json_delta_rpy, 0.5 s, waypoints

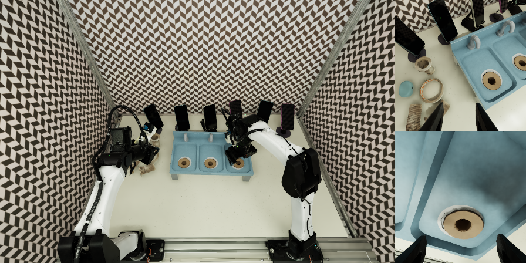R 346 -118 116, -2 -1 -100, 46 -89 -1, 79. L 335 256 228, 65 -38 -66, -50 -87 1, 36. Camera -117 67 892, 63 1 -78, 0 -100 -1

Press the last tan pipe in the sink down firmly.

{"right": {"position": {"x": -3.4, "y": 3.9, "z": -15.7}, "rotation": {"roll": 0.2, "pitch": -0.1, "yaw": -0.1}, "grip": 0.85}, "left": {"rotation": {"roll": 0.0, "pitch": 0.0, "yaw": 0.1}, "grip": 0.38}}
